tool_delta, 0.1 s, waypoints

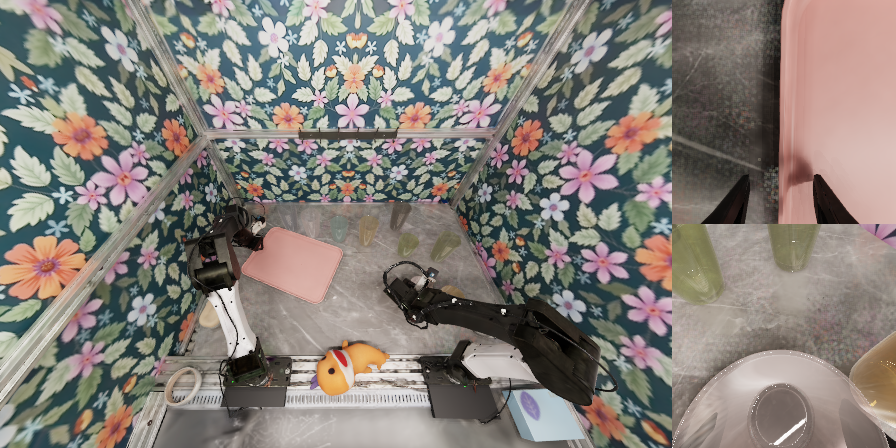R 307 747 291, 44 66 61, 81 0 -59, 79. L -362 781 507, 9 97 23, 93 -1 -36, 45. Camera 803, 0 78 63, 100 0 0

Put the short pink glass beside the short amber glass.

R497500500500498498487 L500500500501500500499
